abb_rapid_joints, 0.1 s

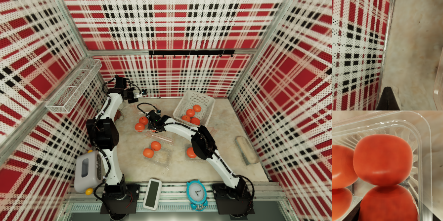R joints 50 145 124 -40 11 51, 411 141 44, 46 25 -85, 0 -96 -28, 68. L joints 1 123 116 -40 22 82, 572 259 210, 63 -36 -68, -76 -15 -63, 0. Camera -51 54 796, 64 0 -77, -1 -100 0
T_ROB_R: MoveAbsJ [49.8,144.6,124.3,-39.6,11.0,51.2], vmax, fine, tool0;
T_ROB_R: g_MoveTo 67.5;
T_ROB_L: MoveAbsJ [1.3,123.1,115.8,-39.7,21.8,81.5], vmax, fine, tool0;
T_ROB_L: g_MoveTo 0.0;

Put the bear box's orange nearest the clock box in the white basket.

T_ROB_R: MoveAbsJ [50.0,143.7,123.7,-39.9,11.4,50.6], vmax, fine, tool0;
T_ROB_R: g_MoveTo 60.7;
